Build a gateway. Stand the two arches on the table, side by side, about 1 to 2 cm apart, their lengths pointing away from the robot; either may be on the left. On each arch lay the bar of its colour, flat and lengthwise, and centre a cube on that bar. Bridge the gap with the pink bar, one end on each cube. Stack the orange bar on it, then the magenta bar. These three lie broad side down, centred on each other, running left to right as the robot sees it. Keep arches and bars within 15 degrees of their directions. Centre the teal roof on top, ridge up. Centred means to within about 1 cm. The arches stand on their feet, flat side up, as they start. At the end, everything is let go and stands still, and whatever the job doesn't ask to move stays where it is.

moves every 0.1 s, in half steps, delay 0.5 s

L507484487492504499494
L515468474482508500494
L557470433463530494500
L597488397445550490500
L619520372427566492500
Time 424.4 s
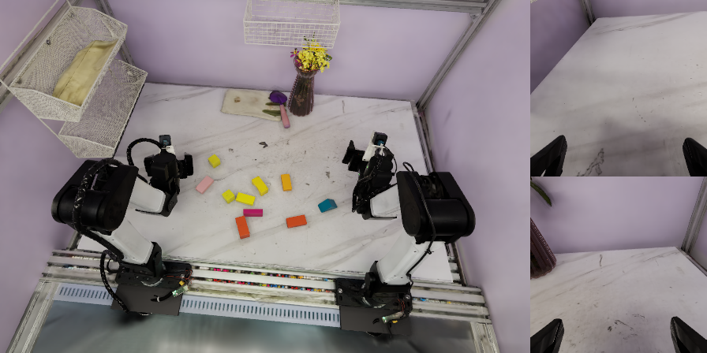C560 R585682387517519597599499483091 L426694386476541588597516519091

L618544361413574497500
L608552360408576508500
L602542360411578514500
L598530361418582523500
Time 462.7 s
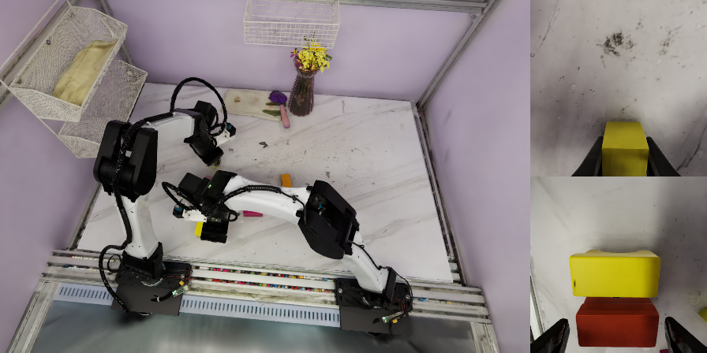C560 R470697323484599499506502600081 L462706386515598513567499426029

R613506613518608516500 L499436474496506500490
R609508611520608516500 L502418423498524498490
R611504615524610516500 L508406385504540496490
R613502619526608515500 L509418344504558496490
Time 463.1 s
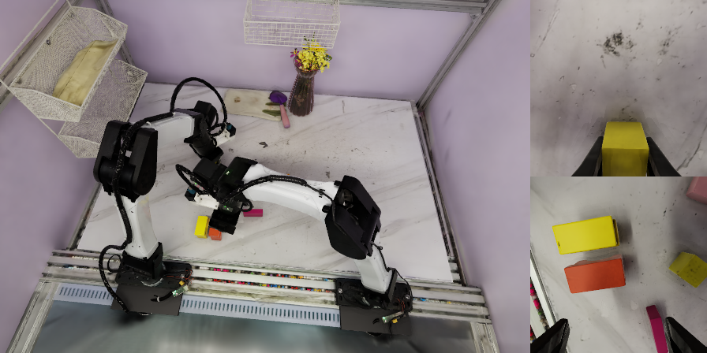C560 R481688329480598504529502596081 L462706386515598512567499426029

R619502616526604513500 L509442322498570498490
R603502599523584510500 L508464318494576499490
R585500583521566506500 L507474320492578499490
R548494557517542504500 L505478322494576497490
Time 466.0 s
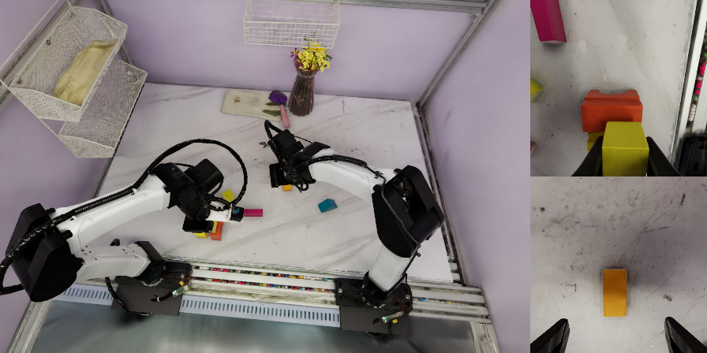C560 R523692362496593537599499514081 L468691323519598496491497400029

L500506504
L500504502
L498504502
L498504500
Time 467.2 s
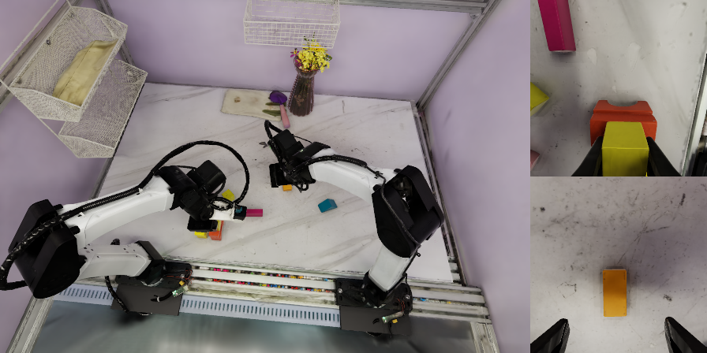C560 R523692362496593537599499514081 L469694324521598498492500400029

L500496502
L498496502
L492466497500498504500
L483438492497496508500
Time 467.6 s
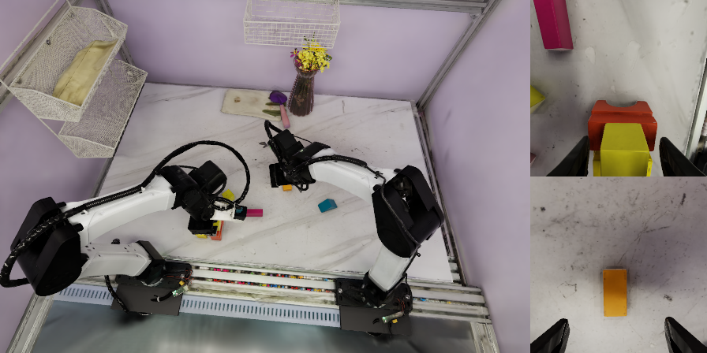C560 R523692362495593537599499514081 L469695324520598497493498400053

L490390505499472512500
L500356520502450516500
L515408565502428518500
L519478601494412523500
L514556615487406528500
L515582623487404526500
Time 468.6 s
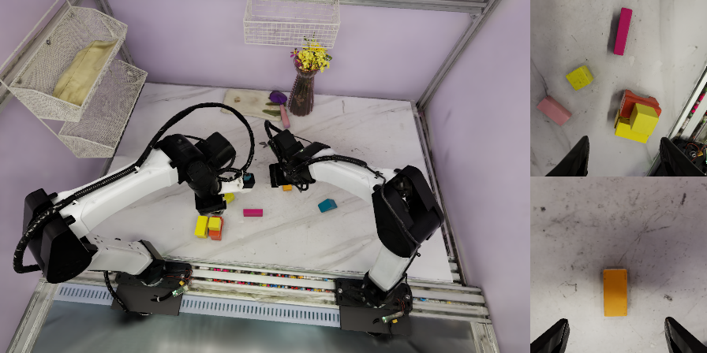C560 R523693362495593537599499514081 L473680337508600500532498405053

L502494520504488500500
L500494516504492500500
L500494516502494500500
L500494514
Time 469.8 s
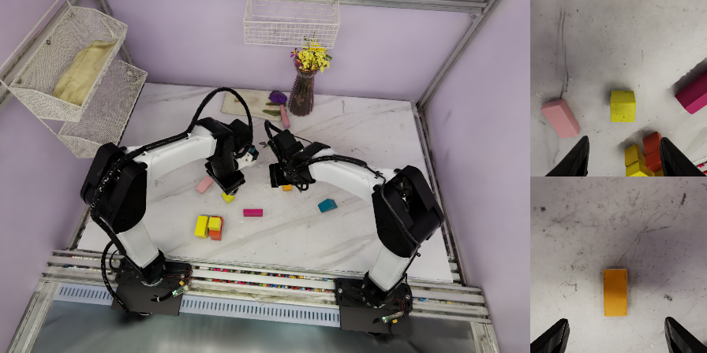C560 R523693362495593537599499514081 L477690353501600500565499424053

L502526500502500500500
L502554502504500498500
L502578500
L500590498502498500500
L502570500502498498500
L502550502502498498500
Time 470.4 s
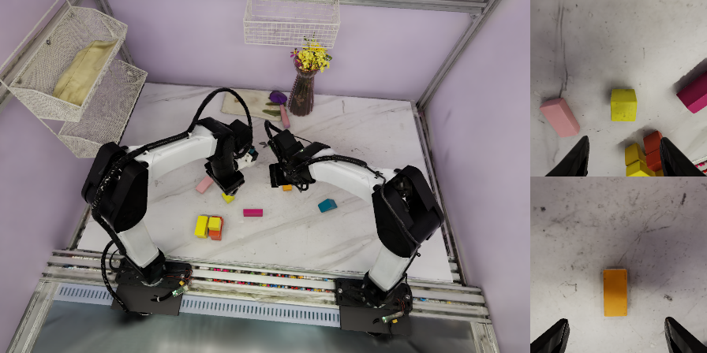C560 R523693362495593537599499514081 L476691353500600499565499424053

L504528502
L502518500
L498514496
L495512492
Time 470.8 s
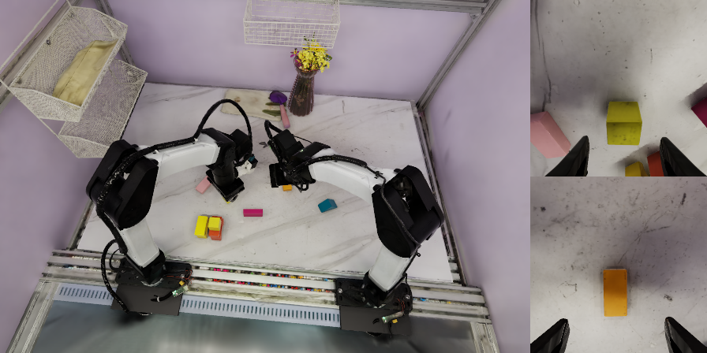C560 R523693362495593537599499514081 L476701352499600498565499424053

L495512490
L495510492
L500504496
hold
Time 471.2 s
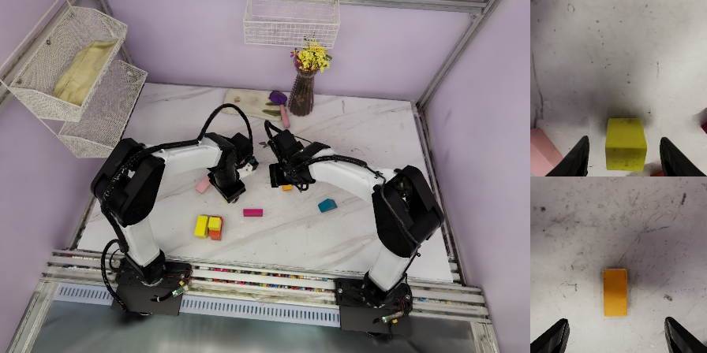C560 R523693362495593537599499514081 L477704353500600500566500424053

hold
hold
hold
L500500498500500500462
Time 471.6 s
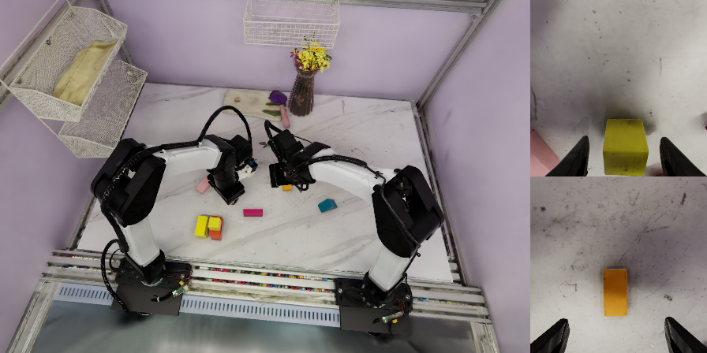C560 R523693362495593537599499514081 L476705352500600499566500425053

L500500498500500500462
L500500498500500500480
L500500500500500500488
L500500500500500500488
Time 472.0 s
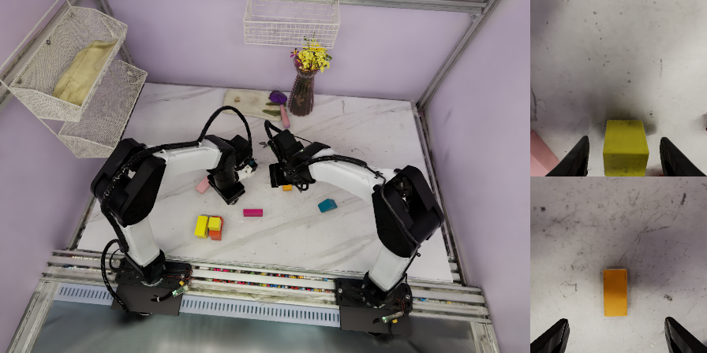C560 R523693362495593537599499514081 L476706352500600499566500425053

L500500500500500500488
L495470492498502502490
L491440487494504505490
L476398466494520505490
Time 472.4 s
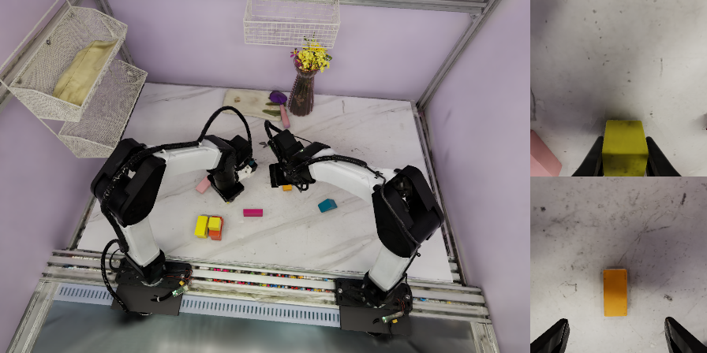C560 R523693362495593537599499514081 L476706352500600499566500425028

L469362457500538500490
L452356431502556496490
L438368410500570498490
L428400391498578500490
L422426378496584504490
L423486380496584504490
L430530393498582504490
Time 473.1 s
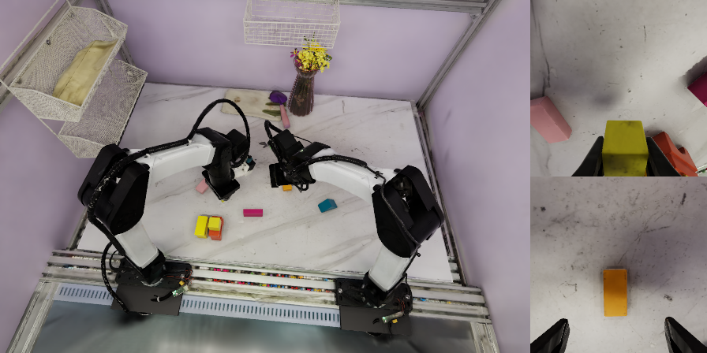C560 R523693362495593537599499514081 L471690347499600499558500418028

L450564425496566504490
L473572459496554504490
L497546490500536500490
L511520507504524496490
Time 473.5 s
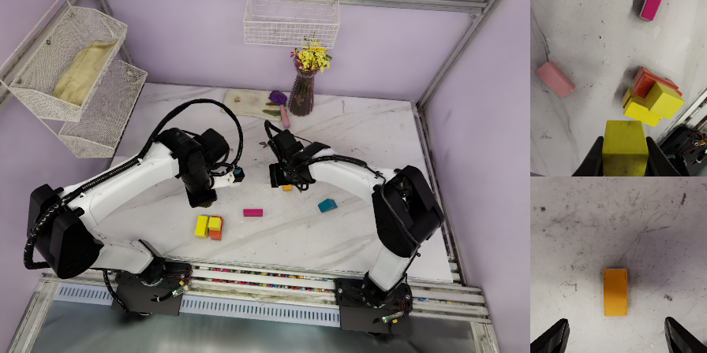C560 R523693362495593537599499514081 L463677333502600502529502404028

L515500512505514493490
L511496509506510495490
L509496505502508498490
L506496501502506498490
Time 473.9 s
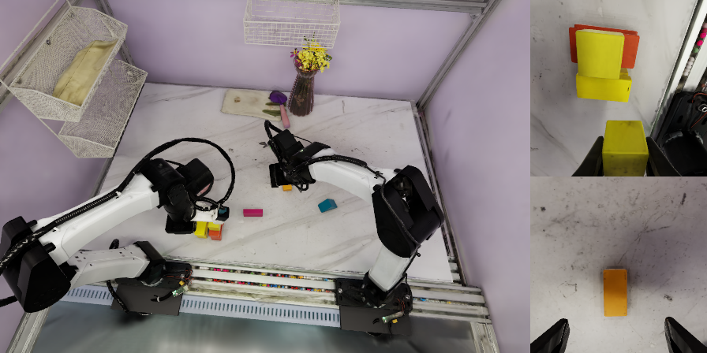C560 R523693362495593537599499514081 L453687320497600497500497400028

L504496502
L504496502
L504496502
L502496502
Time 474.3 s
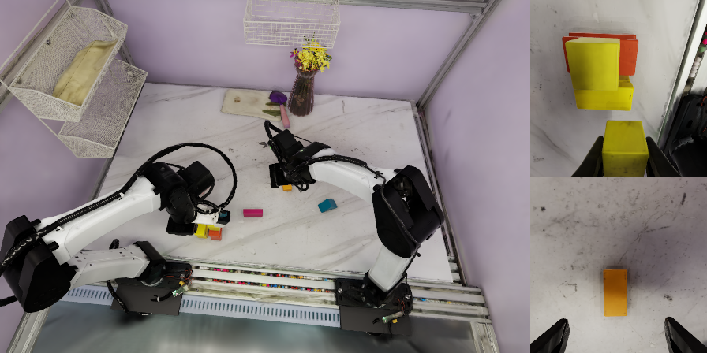C560 R523693362495593537599499514081 L454689321499600499495499400028

L502496502
L502496502
L502496502
L502496502
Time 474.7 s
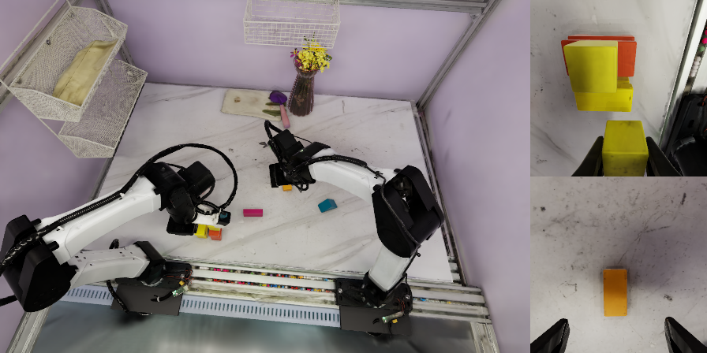C560 R523693362495593537599499514081 L454689321499600499492499400029

L502496502
L502496502
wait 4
L516504514
L531510531
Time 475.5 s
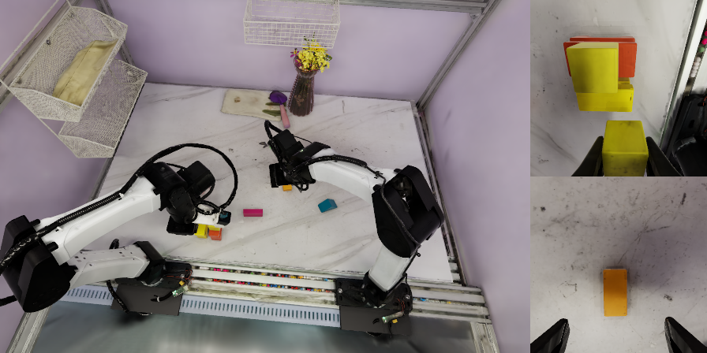C560 R523693362495593537599499514081 L454688321500600500492500400029

L534522533
L529532527
L515530512
L506530503
L498528496
L493528491496498504490
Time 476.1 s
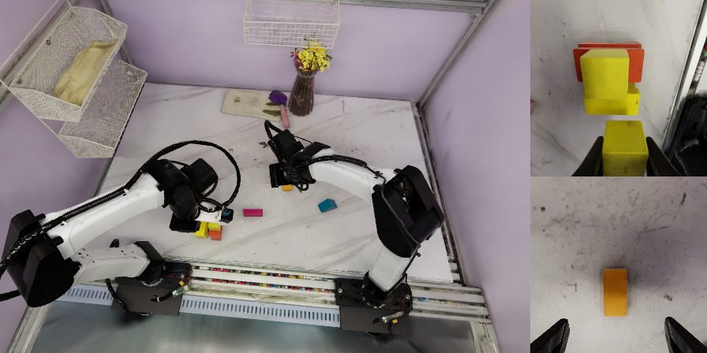C560 R523693362495593537599499514081 L457689324499600499492499400029

L493522491496498504490
L493520491496498504490
L491520491494498505490
L491518491495498507490
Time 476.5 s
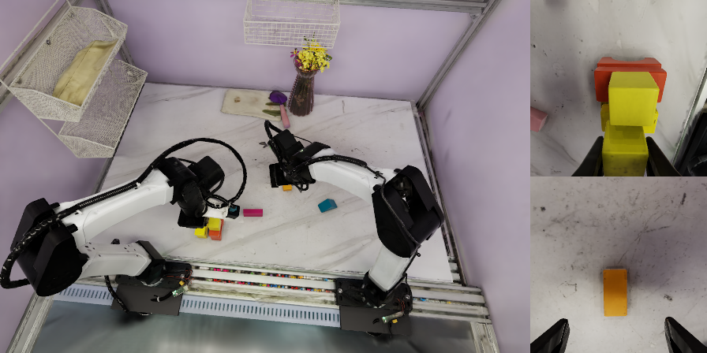C560 R523693362495593537599499514081 L460691326501600501492502400029

L489518489495498507490
L491516491496498504490
L493508495
hold
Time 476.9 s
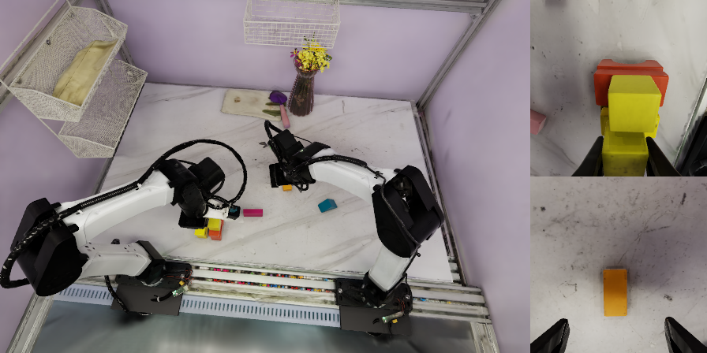C560 R523693362495593537599499514081 L460692326502600502492502400029

hold
hold
L500500502500500500526
L500500502500500500526
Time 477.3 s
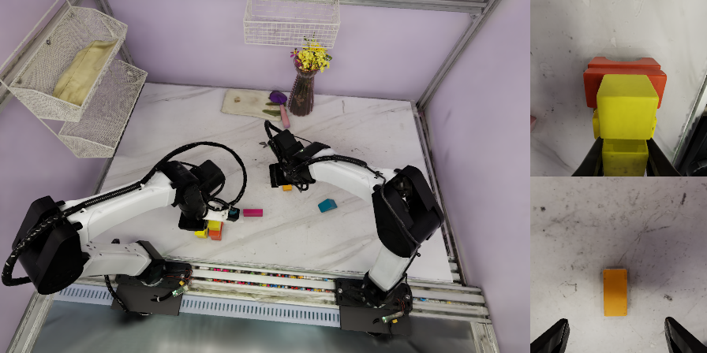C560 R523693362495593537599499514081 L459694325499600500493500400029

L500500502500500500518
hold
hold
hold
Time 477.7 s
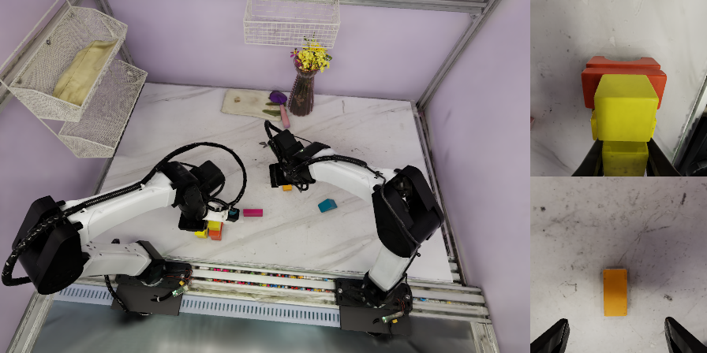C560 R523693362495593537599499514081 L459694325499600500493499400032

L495470494496500502500
L489442489494498505500
L494396501498474496500
L502364514501450488500
L498400559504426481500
L492450597504410477500
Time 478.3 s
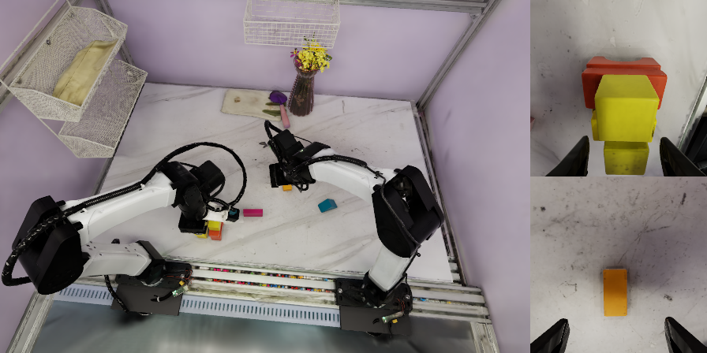C560 R523693362495593537599499514081 L459694325499600499493499400053

L484516614502404480500
L493546625508406479500
L502560631516410476500
L500570631518410478500
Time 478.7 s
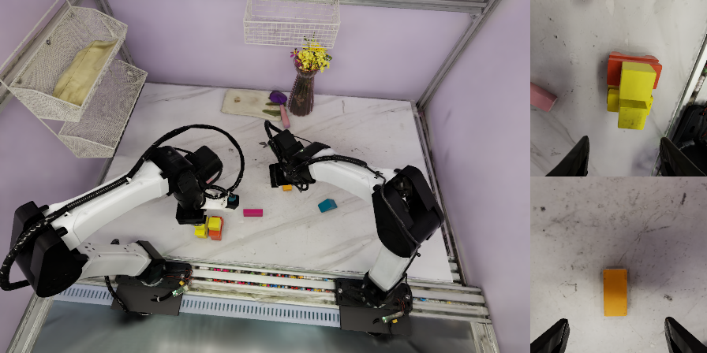C560 R523693362495593537599499514081 L460679329504600502506502400053

L498564609512426483500
L500550589511442487500
L502524558511464489500
L504508534509480493500
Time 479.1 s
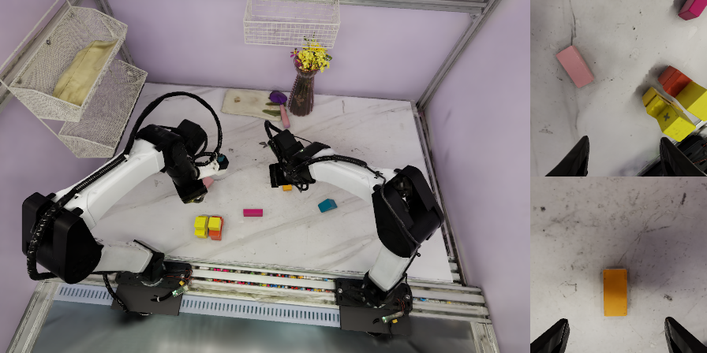C560 R523693362495593537599499514081 L456681345508599506552501415053

L504500520508490495500
L501500512504494496500
L501500510502496498500
L499500508
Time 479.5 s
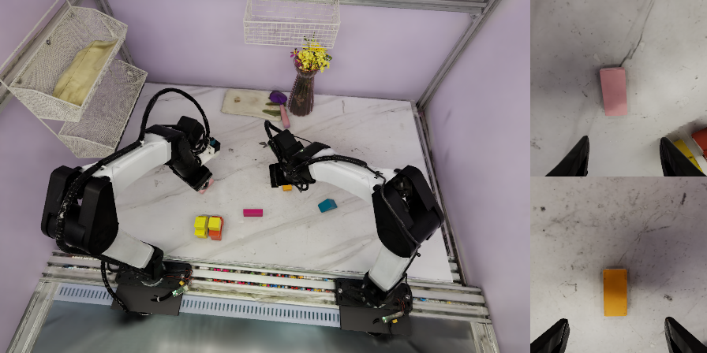C560 R523693362495593537599499514081 L454692359510599512579500438053

L501500506
L500500504
hold
hold
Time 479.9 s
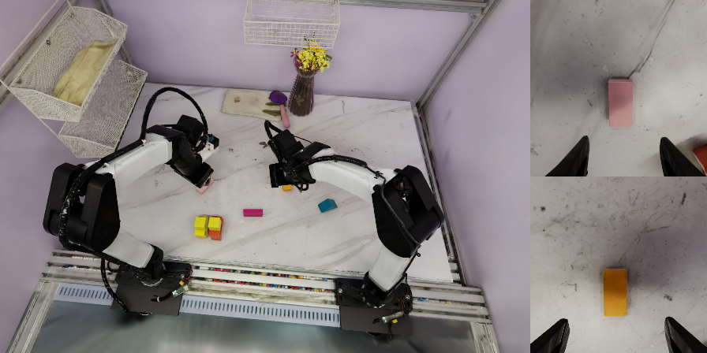C560 R523693362495593537599499514081 L455692362511598515582500443053

hold
hold
L505522512502500498500
L511546523504500498500
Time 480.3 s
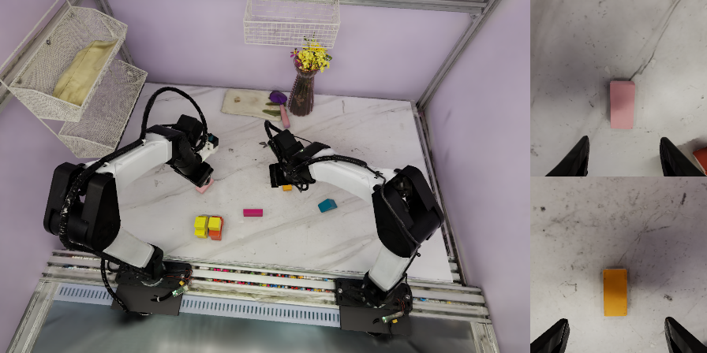C560 R523693362495593537599499514081 L455692362511598516583500444053

L510568521
L507574513
L505556508504498500500
L503536506
L503516508
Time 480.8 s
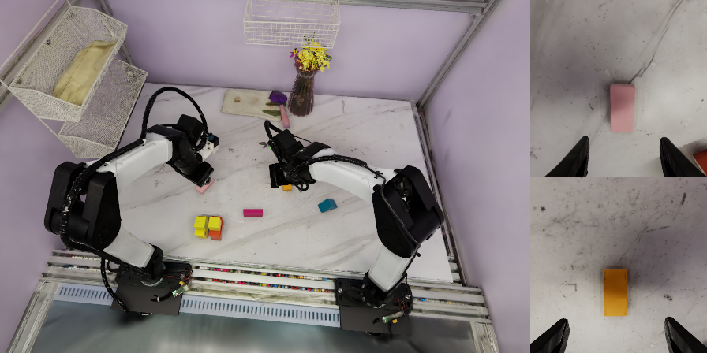C560 R523693362495593537599499514081 L455694363512598516583499444053

L503506506
L502502504
hold
hold
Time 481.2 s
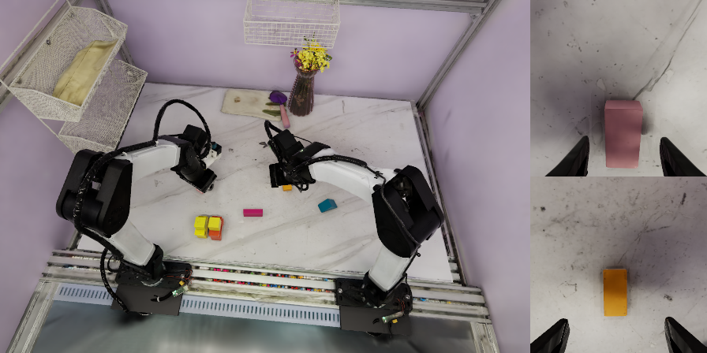C560 R523693362495593537599499514081 L456705364511598514583499444053

L500504496
L498504496
L498502496
hold
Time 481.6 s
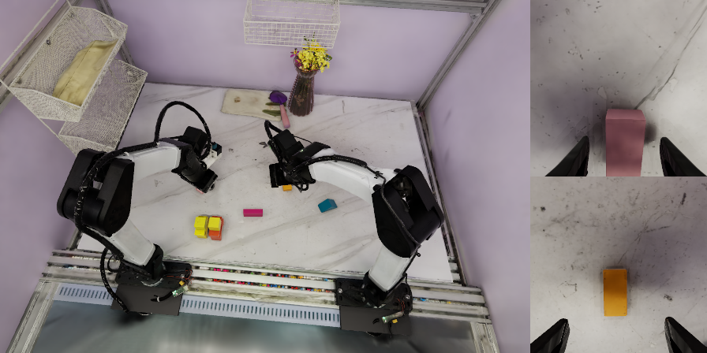C560 R523693362495593537599499514081 L456706365512598517583499445053

hold
hold
L498500500498500502461
L498500500498500500461
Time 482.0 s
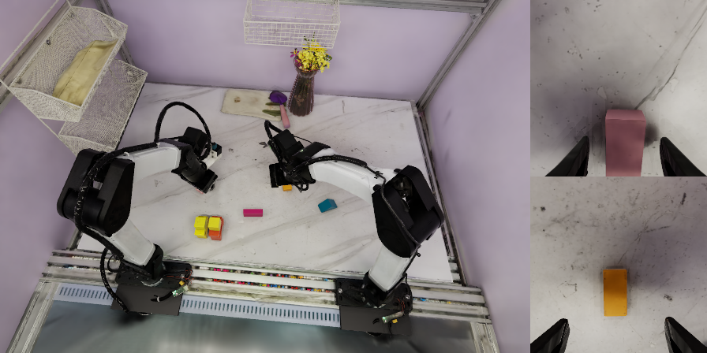C560 R523693362495593537599499514081 L456706365512598517584499445053

L500500500498500500480
L500500500498502500489
L502500500498502500489
L500500500498502500489
L499464488494506501490
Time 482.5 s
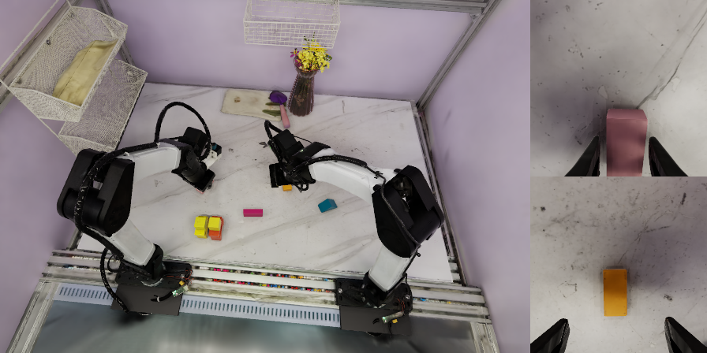C560 R523693362495593537599499514081 L456706365512598517584500445031

L497428476490512501490
L503394437494544499490
L512372402499574494490
L513384364499600494490
L517408343496616496490
L518436333496620496490
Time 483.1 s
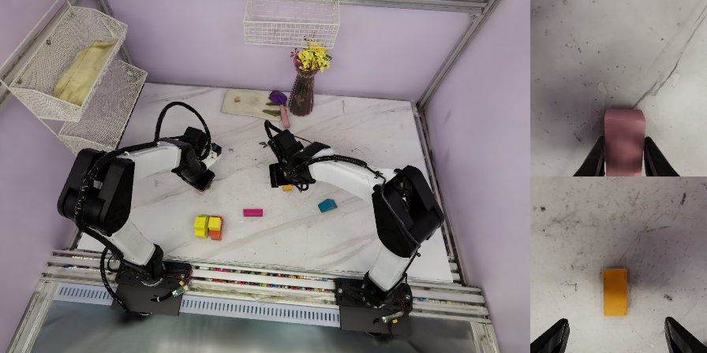C560 R523693362495593537599499514081 L455705363510599514583499444027

L516450327496622498490
L512480348496602498490
L508504372496582498490
L502516421494550499490
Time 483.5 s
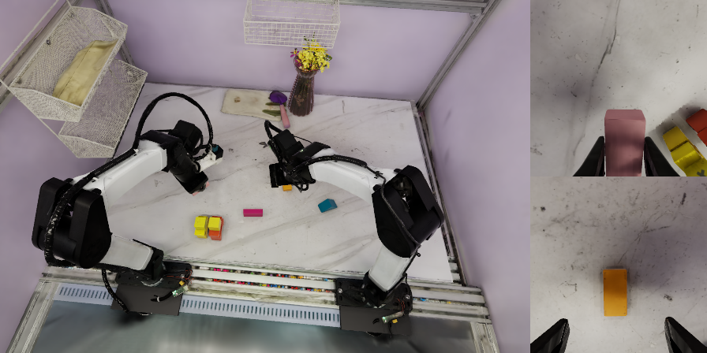C560 R523693362495593537599499514081 L456688351515598511561500421027

L501512458496526498490
L504502483498512496490
L507502487497508494490
L507502489499506494490
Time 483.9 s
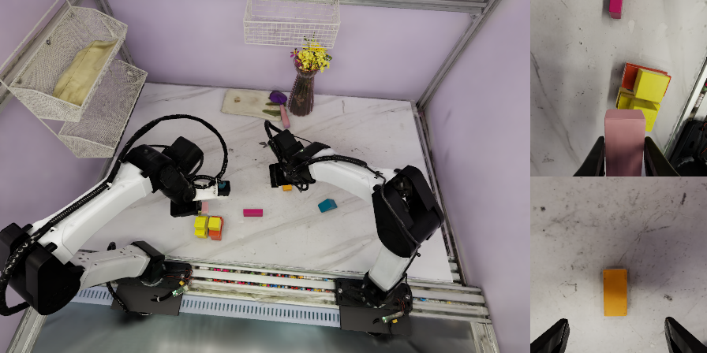C560 R523693362495593537599499514081 L459679328519598503509501400027

L507502491499506494490
L505500491499504494490
L506498495
L504500498
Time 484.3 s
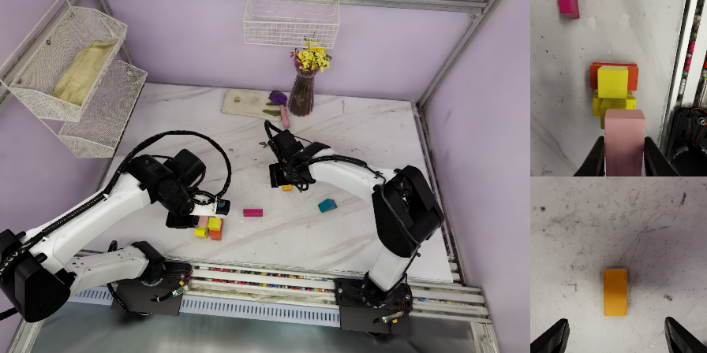C560 R523693362495593537599499514081 L459681322517598499495500400027

hold
hold
hold
hold
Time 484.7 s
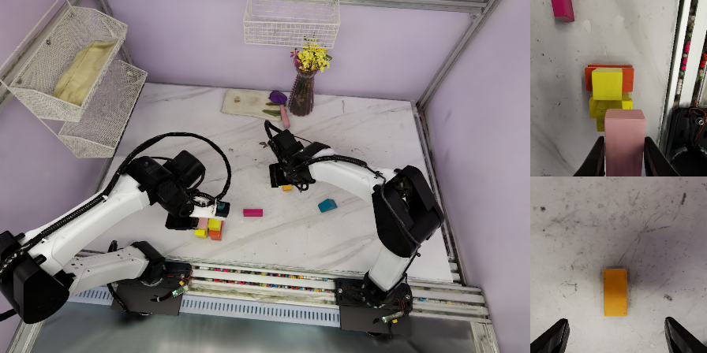C560 R523693362495593537599499514081 L459681321519598498492499400027

R496520517502500500473 L518504516
R492542533502500502473 L533510529502500500490
R490566533502500500485 L535520530
R493580529 L530524531
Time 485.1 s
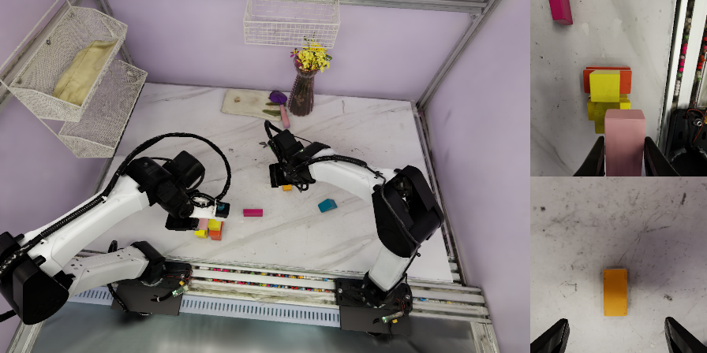C560 R523693362495593537599499514081 L460681321520598497492499400027

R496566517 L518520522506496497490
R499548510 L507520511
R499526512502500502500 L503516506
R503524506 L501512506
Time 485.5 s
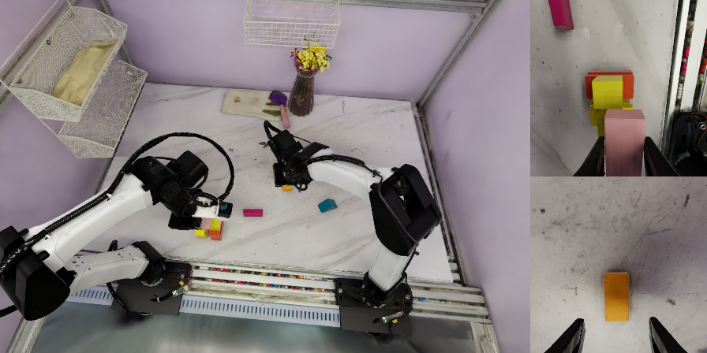C560 R522695364495593537599499514055 L462683322519598496490498401027

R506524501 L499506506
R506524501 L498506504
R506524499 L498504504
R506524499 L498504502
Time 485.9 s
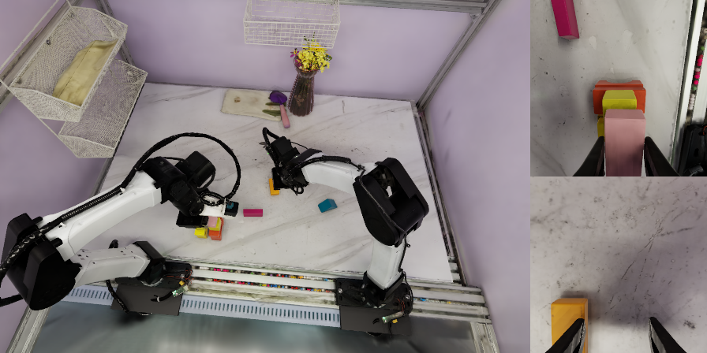C560 R521703366495592538599500514054 L465687324520598497490499401027

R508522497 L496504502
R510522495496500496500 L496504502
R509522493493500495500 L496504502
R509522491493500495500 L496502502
